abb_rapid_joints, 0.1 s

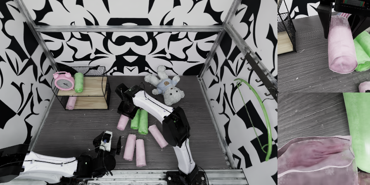R joints 44 120 108 -68 -6 65, 317 18 113, 7 21 -97, -34 -91 -23, 46. L joints -84 67 21 9 -68 -30, 180 86 134, 95 -20 -23, -23 -97 -10, 86. Camera -127 -44 899, 62 -2 -79, -1 -100 2
T_ROB_R: MoveAbsJ [43.9,119.8,107.9,-67.7,-6.2,64.7], vmax, fine, tool0;
T_ROB_R: g_MoveTo 45.5;
T_ROB_L: MoveAbsJ [-83.5,67.1,20.5,8.7,-68.5,-29.9], vmax, fine, tool0;
T_ROB_L: g_MoveTo 86.0;

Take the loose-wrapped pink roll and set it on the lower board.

T_ROB_R: MoveAbsJ [43.7,118.9,107.7,-67.4,-6.4,64.3], vmax, fine, tool0;
T_ROB_R: g_MoveTo 0.7;
T_ROB_L: MoveAbsJ [-83.2,69.0,18.9,14.6,-66.0,-19.8], vmax, fine, tool0;
T_ROB_L: g_MoveTo 86.6;
